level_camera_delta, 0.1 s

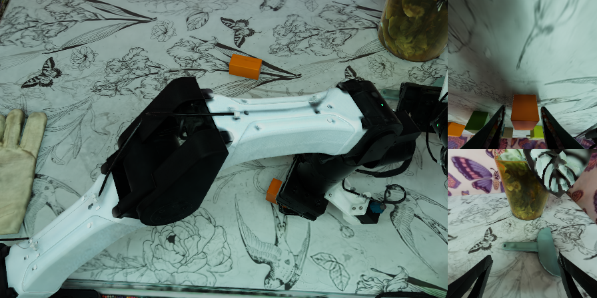R 356 605 494, 9 43 90, 99 3 -12, 96. L 110 668 327, -25 96 11, -42 -1 -91, 55. Camera 689, 0 85 53, 100 0 0

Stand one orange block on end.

L500501498500501500499
